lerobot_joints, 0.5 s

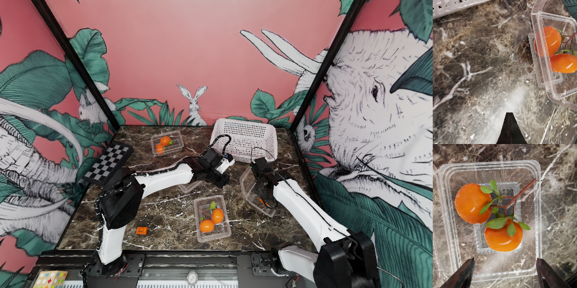R joints 17 74 50 -58 18 57, 233 -288 102, 21 -26 -94, -68 -73 5, 69. L joints -46 120 88 -22 19 -13, 310 -122 82, 12 -63 -77, -67 -62 40, 0. Camera -52 -59 798, 64 -1 -77, 0 -100 1
{"right_j1.pos": 16.6, "right_j2.pos": 73.6, "right_j3.pos": 50.3, "right_j4.pos": -58.4, "right_j5.pos": 17.8, "right_j6.pos": 56.9, "right_grip.pos": 73, "left_j1.pos": -46.3, "left_j2.pos": 119.9, "left_j3.pos": 87.6, "left_j4.pos": -22.4, "left_j5.pos": 18.6, "left_j6.pos": -13.1, "left_grip.pos": 0}

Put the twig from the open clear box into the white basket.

{"right_j1.pos": 15.3, "right_j2.pos": 80.6, "right_j3.pos": 44.7, "right_j4.pos": -48.1, "right_j5.pos": 17.7, "right_j6.pos": 55.9, "right_grip.pos": 74, "left_j1.pos": -46.3, "left_j2.pos": 119.9, "left_j3.pos": 87.6, "left_j4.pos": -22.4, "left_j5.pos": 18.6, "left_j6.pos": -13.1, "left_grip.pos": 0}
